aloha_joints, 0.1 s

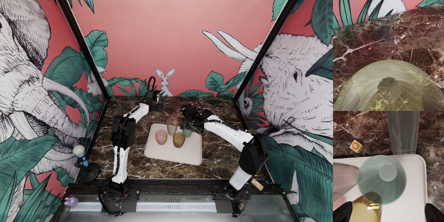R joints 39 99 84 -55 16 49, 337 -100 153, 42 -3 -91, -22 -97 -7, 90. L joints -17 125 100 -23 -1 0, 554 129 103, 63 -20 -75, -30 -95 1, 81. Camera -127 64 882, 63 -1 -77, 0 -100 1
[-0.304, 2.186, 1.750, -0.397, -0.010, -0.002, 0.89, 0.675, 1.723, 1.461, -0.966, 0.286, 0.853, 0.99]

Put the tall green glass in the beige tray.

[-0.317, 2.098, 1.749, -0.481, -0.019, -0.010, 0.82, 0.575, 1.735, 1.528, -0.984, 0.132, 0.720, 1.00]
